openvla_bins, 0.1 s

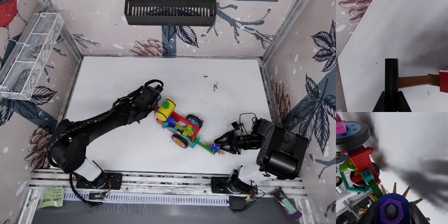R 237 150 881, -82 18 54, 50 69 53, 43. L -122 -58 911, -9 -31 95, 66 69 29, 16. Camera 908, -1 -45 -89

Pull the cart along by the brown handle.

127 129 128 127 128 128 119 128 128 128 128 128 128 0
